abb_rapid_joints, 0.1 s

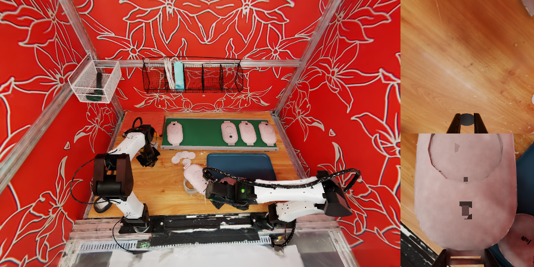R joints 81 76 50 -42 20 36, 104 -25 108, 39 30 -87, 65 -76 3, 37. L joints -3 94 66 -64 0 -44, 274 291 73, -3 0 -100, 66 -75 -2, 16. Camera -150 61 856, 63 -4 -78, -3 -100 2
T_ROB_R: MoveAbsJ [80.8,75.7,50.2,-42.1,20.4,35.7], vmax, fine, tool0;
T_ROB_R: g_MoveTo 36.8;
T_ROB_L: MoveAbsJ [-2.6,94.4,65.6,-63.6,0.1,-43.8], vmax, fine, tool0;
T_ROB_L: g_MoveTo 16.1;

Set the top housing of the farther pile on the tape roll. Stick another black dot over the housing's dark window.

T_ROB_R: MoveAbsJ [84.5,85.8,60.4,-42.6,30.5,50.7], vmax, fine, tool0;
T_ROB_R: g_MoveTo 23.9;
T_ROB_L: MoveAbsJ [-5.7,89.0,63.9,-65.6,0.1,-42.6], vmax, fine, tool0;
T_ROB_L: g_MoveTo 11.2;
